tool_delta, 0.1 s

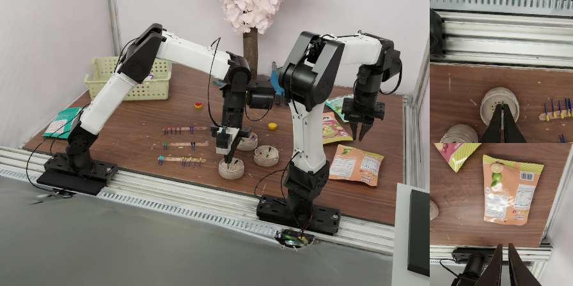R 370 688 1058, 1 100 4, 95 1 -30, 11. L 34 768 1067, -9 94 -32, -96 -1 26, 4. Camera 828, 0 56 83, 100 0 0

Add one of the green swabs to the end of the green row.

R500500500500500500500 L503500494501500500497
